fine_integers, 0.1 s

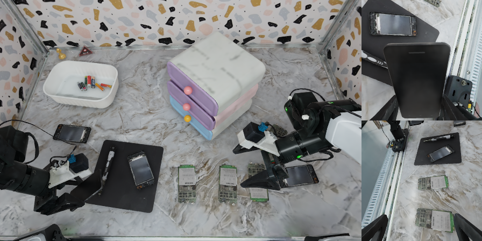R 193 -140 154, -19 80 -56, 97 5 -25, 88. L 133 264 103, -2 -54 -84, -92 -33 23, 57. Camera 7 -5 697, 50 3 -87, 3 -100 -2
19339,-13970,15369,-16373,-15129,-5791,8810,13331,26354,10324,21916,-14389,4020,5653

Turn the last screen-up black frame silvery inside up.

19720,-8877,19427,-14424,-13117,-7716,8900,15472,18729,15617,19706,-11968,7075,1558
